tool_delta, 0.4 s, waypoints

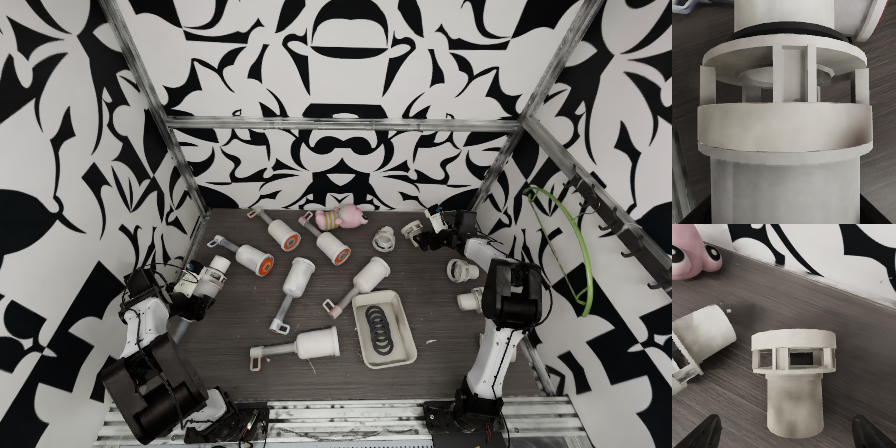R 357 808 654, -37 66 66, 88 2 47, 80. L -376 797 384, 18 80 57, 94 3 -34, 71. Camera 900, 3 76 65, 100 -4 0

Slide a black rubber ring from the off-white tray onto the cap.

R492504503500498500501 L458481527512486481486
